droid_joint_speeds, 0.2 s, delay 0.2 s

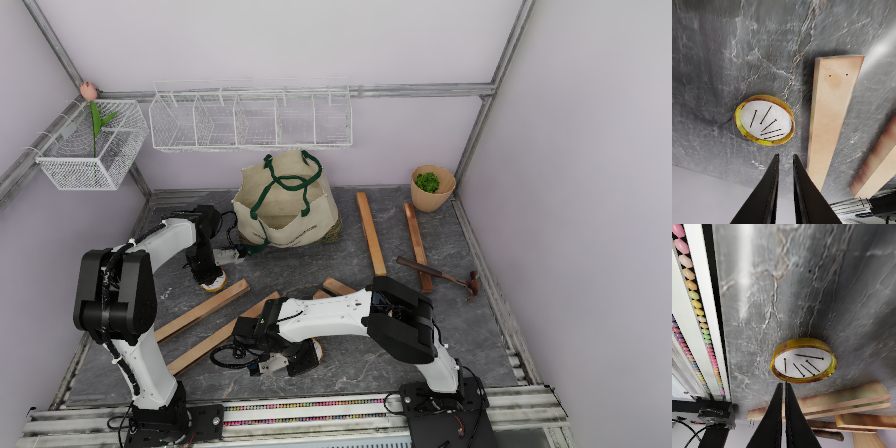R joints 74 116 85 -69 7 -29, 108 10 52, 5 -21 -98, 97 24 0, 5. L joints -8 108 77 -59 -8 53, 341 276 64, 1 14 -99, -88 -47 -8, 12. Camera -135 -24 855, 63 -7 -77, -10 -99 2

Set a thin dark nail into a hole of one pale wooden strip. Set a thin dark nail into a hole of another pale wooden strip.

[0.00, -0.01, -0.03, 0.02, 0.00, -0.03, 0.94, -0.04, 0.09, 0.06, 0.06, -0.10, 0.66, 0.87]
